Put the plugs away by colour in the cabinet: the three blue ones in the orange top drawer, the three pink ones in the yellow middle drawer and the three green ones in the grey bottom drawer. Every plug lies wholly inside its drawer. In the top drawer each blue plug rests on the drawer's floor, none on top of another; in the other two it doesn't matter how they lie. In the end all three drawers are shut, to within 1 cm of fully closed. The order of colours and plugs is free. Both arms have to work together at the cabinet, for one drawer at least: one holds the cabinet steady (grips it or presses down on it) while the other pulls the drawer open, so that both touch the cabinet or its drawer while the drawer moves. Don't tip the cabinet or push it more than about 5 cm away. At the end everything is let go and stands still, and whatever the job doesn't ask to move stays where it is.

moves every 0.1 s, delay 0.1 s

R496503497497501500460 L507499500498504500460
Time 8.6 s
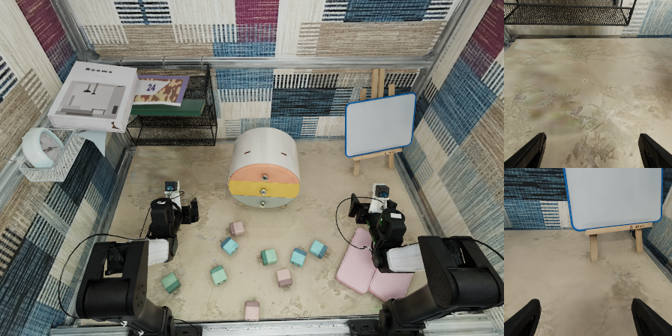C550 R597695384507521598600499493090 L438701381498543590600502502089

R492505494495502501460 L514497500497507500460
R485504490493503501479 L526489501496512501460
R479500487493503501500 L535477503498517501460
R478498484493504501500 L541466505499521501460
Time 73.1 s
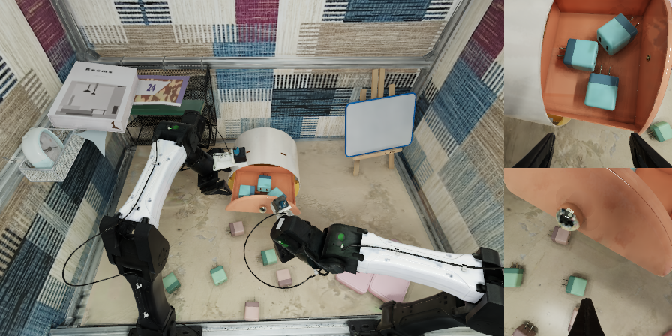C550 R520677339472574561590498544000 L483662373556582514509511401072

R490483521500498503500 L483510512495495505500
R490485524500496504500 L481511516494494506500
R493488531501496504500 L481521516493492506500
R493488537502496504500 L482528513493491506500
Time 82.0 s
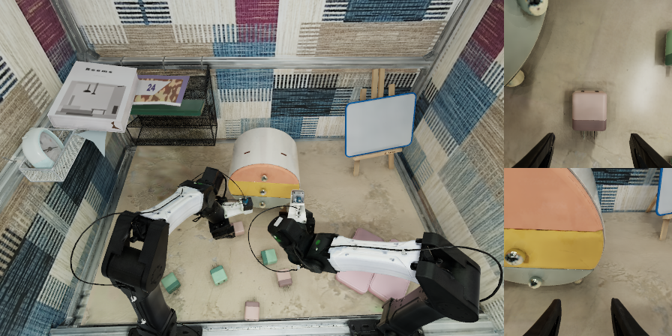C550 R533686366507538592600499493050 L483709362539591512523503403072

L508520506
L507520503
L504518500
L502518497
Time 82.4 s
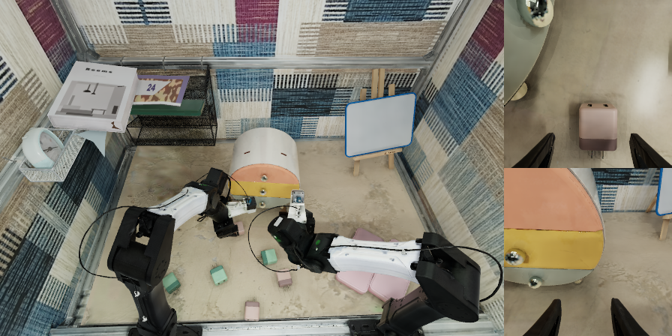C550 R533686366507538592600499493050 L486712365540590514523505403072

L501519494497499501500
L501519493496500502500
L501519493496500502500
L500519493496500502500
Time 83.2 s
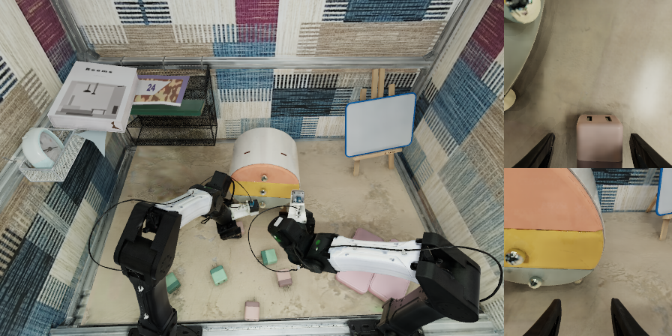C550 R533686366507538592600499493050 L487717365539591514523505403072

L498511492
L497511492
L497509493
L498506496
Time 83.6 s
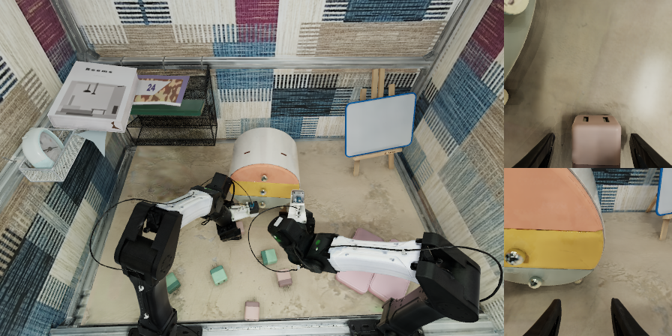C550 R533686366507538592600499493050 L487718364539591512523503403072

L499502499
hold
hold
hold
L500500500500500500460
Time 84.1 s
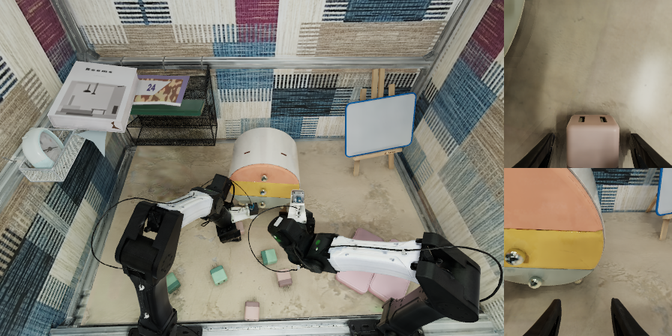C550 R533686366507538592600499493050 L487719363539592511523502403072

L500500500500500500460
L500500500500500500477
L500500500500500500491
L500500500500500500491
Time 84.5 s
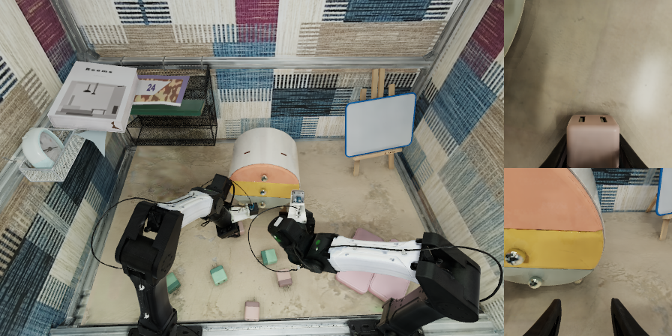C550 R533686366507538592600499493050 L487719363539592512523502403041

L500500500500500500491
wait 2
R497498501
R495497502501500501500
R491495503 L498492498
R487494505501500502500 L496485497499501500490
R484494506 L492475498
R483497507 L490464500501502499490
R483503506 L483454498501503499490
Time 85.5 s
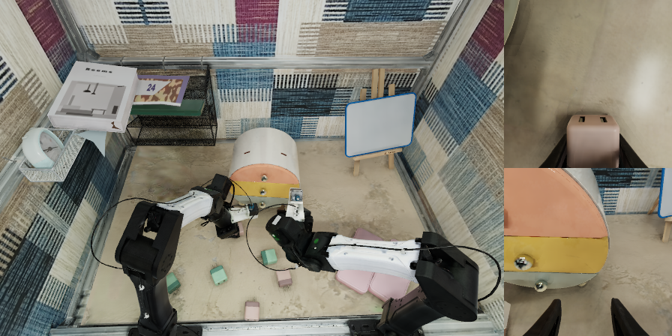C550 R531684366506537593600501494050 L486719362538592509523500403041

R483506506499501499500 L478446497501504499490
R486506505 L484455496501504498490
R486505505 L482458493499505499490
R486506505 L479460490497506499490
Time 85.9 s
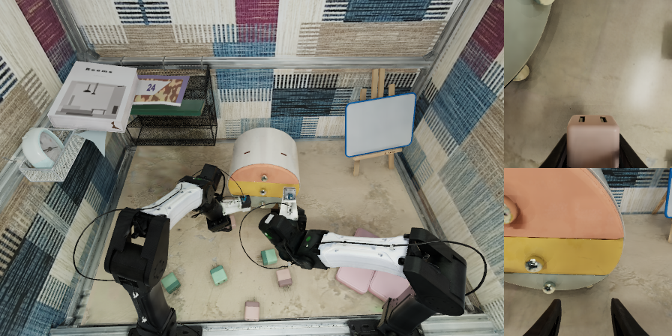C550 R527685368506537593600501494050 L480708363536593510523501403041

R484506505 L475455491497506499490
R479509506499502499500 L474450498497505499490
R476510507 L476450501496505500490
R474511509 L478451504496505501490
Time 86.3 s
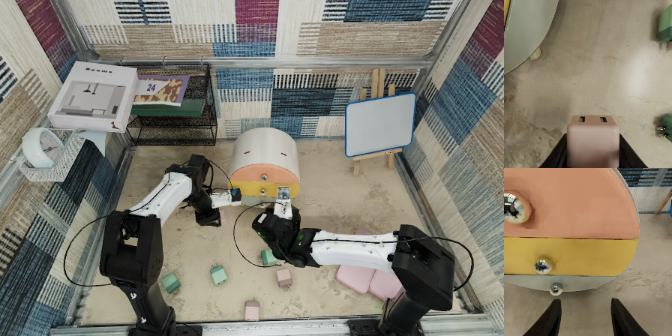C550 R522686369506537593600501493050 L471698364535594506522499402041

R476512508499501498500 L478458503493504502490
R478510508499501498500 L481469507492503504490
R480509506 L484475510493502505490
R485507505 L489482506494502504490
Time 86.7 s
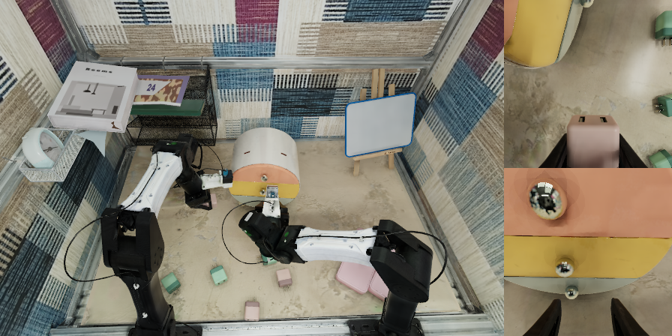C550 R515689371506537593600501493050 L466685371533594505521498402041

R490507504 L491486505496501504490
R493507504499501498500 L492489505498501505490
R493507505 L493489509500500505490
R493507505 L494490509501500504490
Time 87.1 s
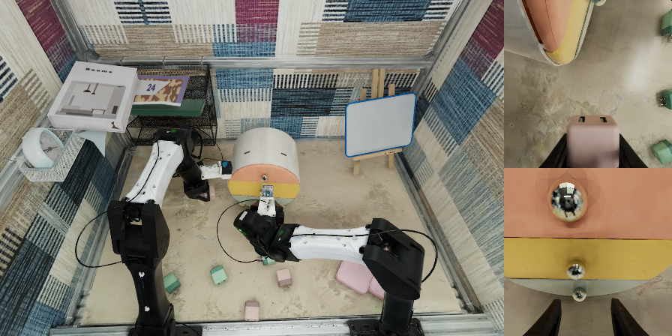C550 R512689372506537593600501493050 L464682376529596504520498402041

R494508505498501497500 L496491507501500503490
R495507505498501497500 L497492505501499503490
R496507506 L498492505501499503490
R497508507 L498492505501499504490
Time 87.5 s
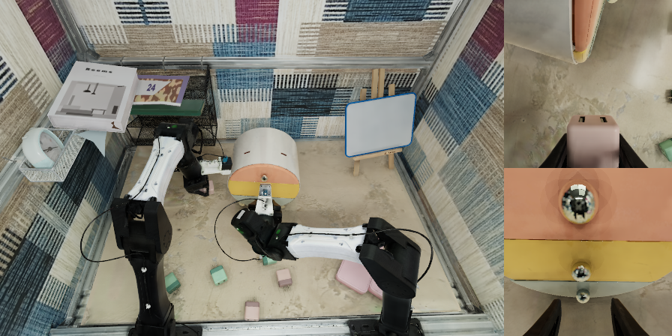C550 R511689373506537593600501493050 L463681380526596506521501402041

R498508508 L498492506501498504490
R498508509 L498492504501498504490
R498508507 L499493501
R497507506 L500494498
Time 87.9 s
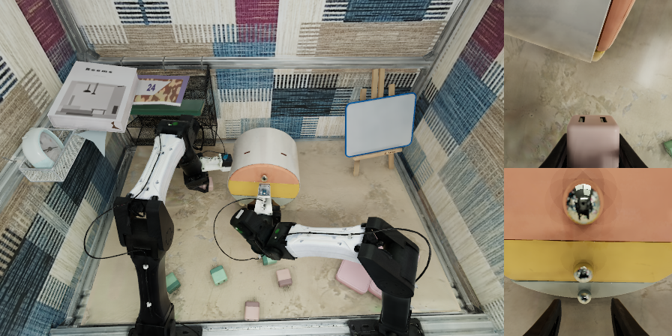C550 R510689373507537593600501493050 L462680382522597509523504403041

R497508506 L500495497
R497508506 L500495497
R497508505 L500495497
R499507504 L500495497
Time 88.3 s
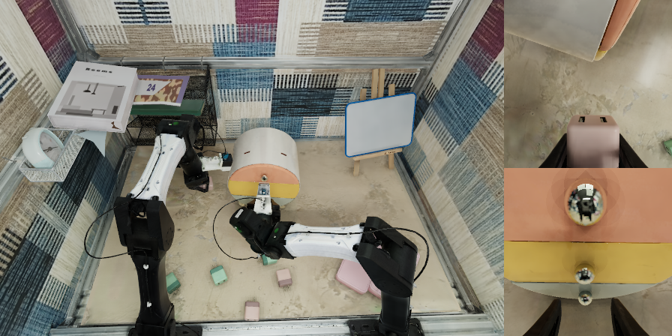C550 R510689374507537592600501492050 L462680383521597509523504403041

R499504502 L501495498
R499502500 L501496498
L501498499
hold
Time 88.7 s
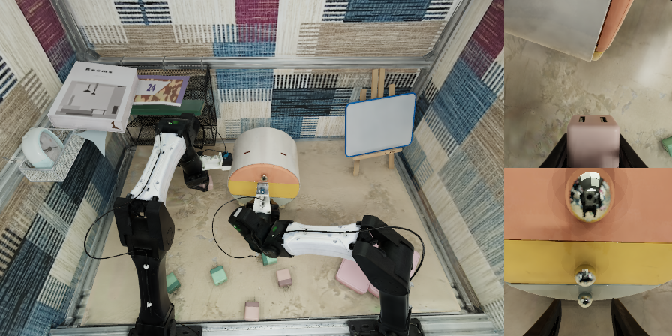C550 R510690375508538592600499492050 L462679382521597509523504403041

hold
hold
hold
hold
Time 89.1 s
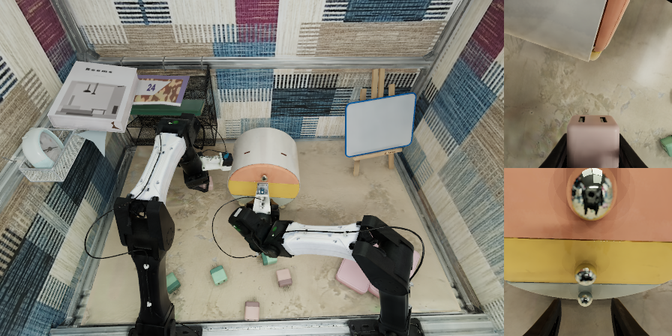C550 R510691375508538592600499492050 L462679382521597508523503403041

hold
R500500504
R500500508
R500500512
R500499513501501501500
R499497512
R497496509502500503500
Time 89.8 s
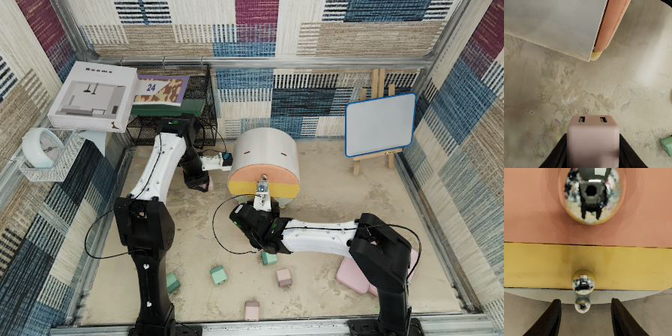C550 R511692378509539591600497491050 L462679382521597508523503403041

R497496508502500503500
R498496509502500503500
R499496511501501503500
R499496509
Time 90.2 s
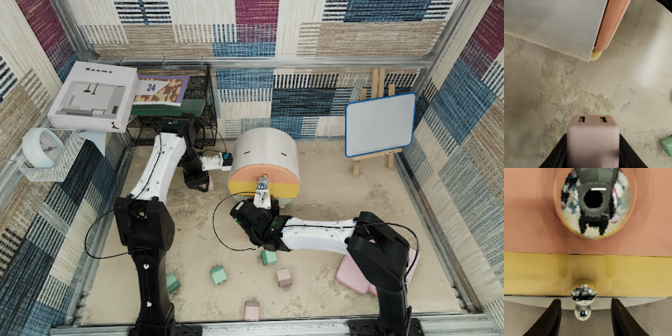C550 R511692380509539592600497491050 L462679382521597508523503403041

R498495505
R498497502
R498498501
R499498501
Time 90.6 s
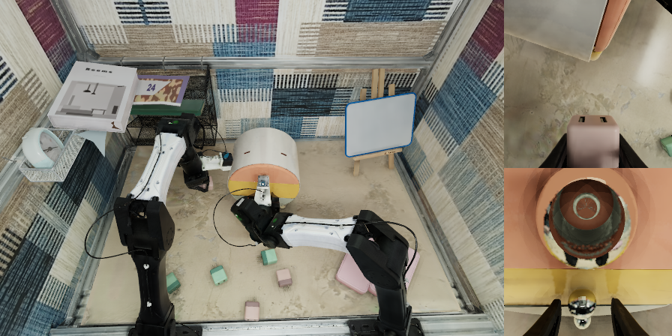C550 R511692382510539592600498490050 L462679382521597508523503403041

R498498501
R498498501
R499498501
R499498501
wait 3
R500500500501500500466
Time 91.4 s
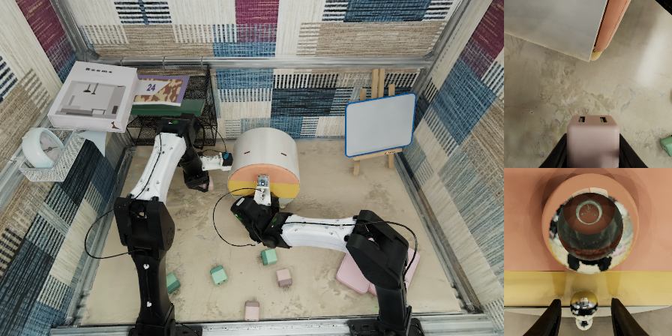C550 R510691382509539592600499490050 L462679382521597508523503403041

R500500500501500500466
R500500500500500500482
R502501500500500499494
R501501500500500499494
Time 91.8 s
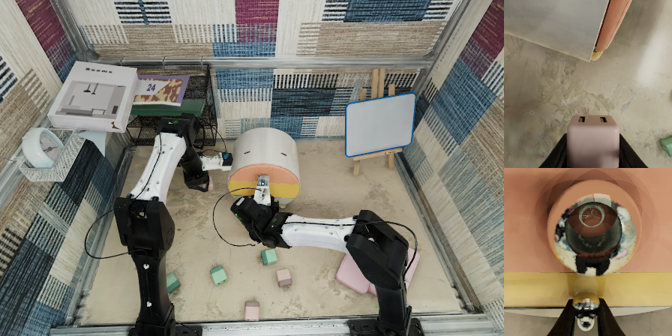C550 R510691382509538592600500491023 L462679382521597508523503403041

R501501499500500499494
R501501499500500499504
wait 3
R502501494
R503501488500501498500
R506501481501502498500
R509501472501503497500
R509501461500503497500
R509501456499503497500
R509500453499503497500
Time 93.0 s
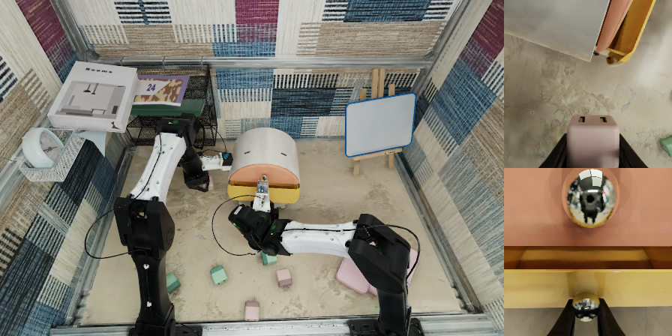C550 R510691374510537593599500490023 L462679382521597508523503403041

R509500454499502497500
R509500464499502497500
R508498469
R507497473499501498500
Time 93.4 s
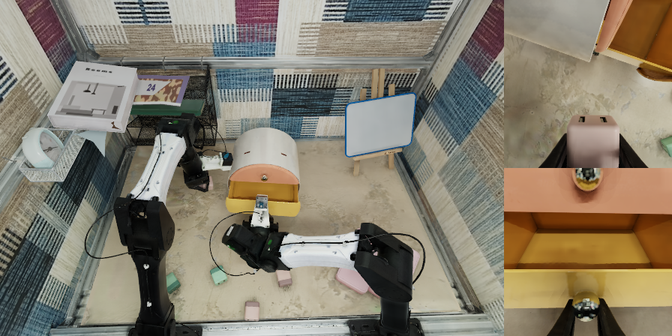C550 R509691363510536593599500489023 L462679382521597508523503403041

R506496475
R506496479499500499500
R504495482
R503495485
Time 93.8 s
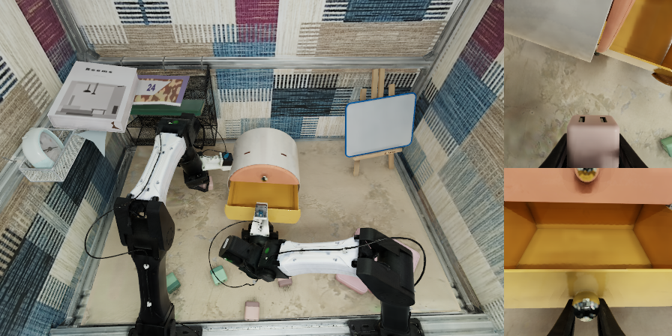C550 R509691358510536593599500489023 L462679382521597508523503403041

R502494485
R501494486499499500500
R500496487498499500500
R499499489
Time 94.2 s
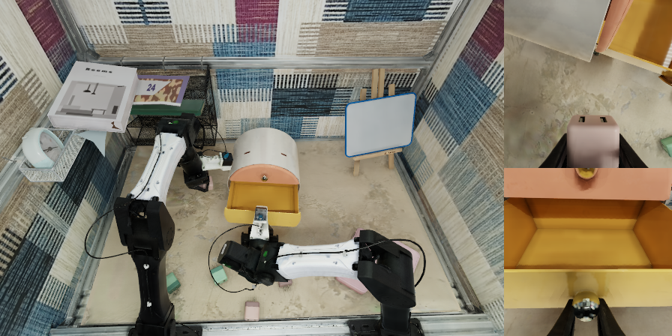C550 R508691356510536593599500489023 L462679382521597508523503403041

R500498490
R500498492
R500498493
R500498493
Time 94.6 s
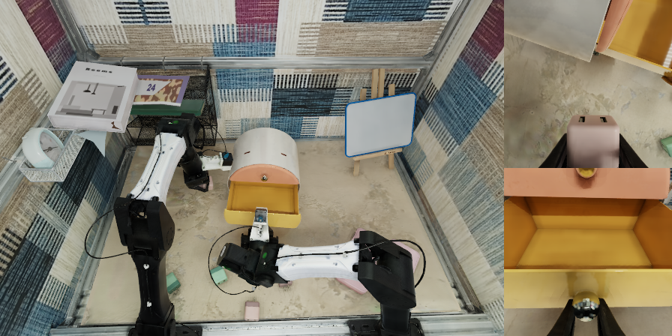C550 R508691355510536593599500489023 L462679382521597508523503403041

R500498493
R500498493
R500498494
R500499496
R500499498
